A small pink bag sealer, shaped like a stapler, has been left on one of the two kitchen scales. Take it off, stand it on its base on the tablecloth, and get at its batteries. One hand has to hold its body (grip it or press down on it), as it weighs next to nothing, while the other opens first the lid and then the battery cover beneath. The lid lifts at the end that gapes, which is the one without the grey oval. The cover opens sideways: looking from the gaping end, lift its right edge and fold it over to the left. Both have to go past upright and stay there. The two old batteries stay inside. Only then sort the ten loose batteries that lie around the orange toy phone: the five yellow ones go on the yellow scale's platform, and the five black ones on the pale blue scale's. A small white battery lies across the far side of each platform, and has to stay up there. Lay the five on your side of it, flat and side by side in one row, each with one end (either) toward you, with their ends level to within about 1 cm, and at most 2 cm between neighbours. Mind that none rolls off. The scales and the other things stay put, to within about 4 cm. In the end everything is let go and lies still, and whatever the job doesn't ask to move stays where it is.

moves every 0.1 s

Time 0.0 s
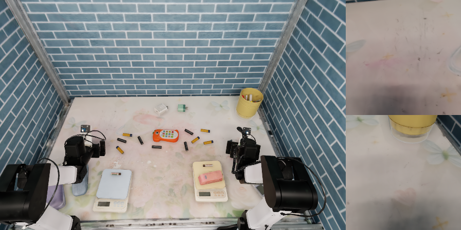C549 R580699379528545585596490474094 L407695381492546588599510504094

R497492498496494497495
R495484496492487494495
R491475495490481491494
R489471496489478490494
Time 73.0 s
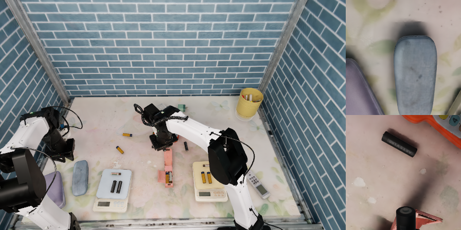C549 R487692369494598517590499543013 L391689351501600497598500520029

R479475482506512504490 L487489505
R480475482506513504490 L495490500
R477475478506514503490 L497490498
R481476482505512503490 L498490500
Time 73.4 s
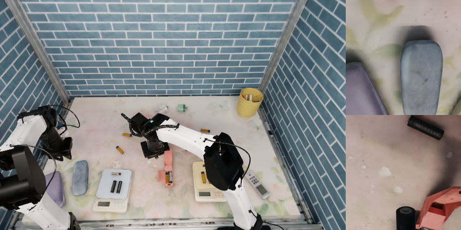C549 R478692358495598519594498534013 L388689352501600497598499520029

R479476482505512503490 L498490500
R478478483505514503490 L497490500
R475481479505515502490 L497491500
R480486483504512501490 L498493500
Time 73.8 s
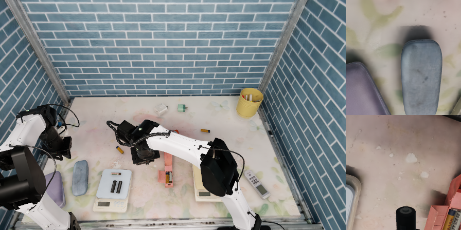C549 R470689350495597522597499525013 L388688353501600497598500519029

R481490481503512500490 L498494500
R481491481503514500490 L499495500
R477490478503515501490 L499496500
R482490482503512501490 L500497500
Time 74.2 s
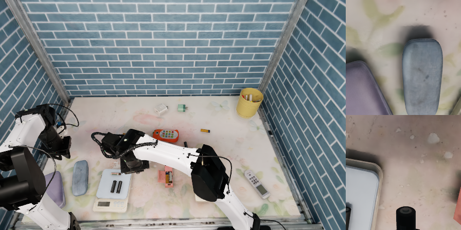C549 R463690342497597522599499517013 L388687352501600498598500518029

R484496482503512501490
R485502485503513500490
R483506485503514500490
R484505486503512500490
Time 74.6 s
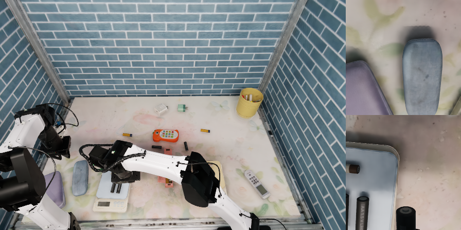C549 R455695333500597522600498506013 L388686352500600498598500518029

R488503489503510501490
R493499495504509501490
R494497500504508502490
R494497502504507502490
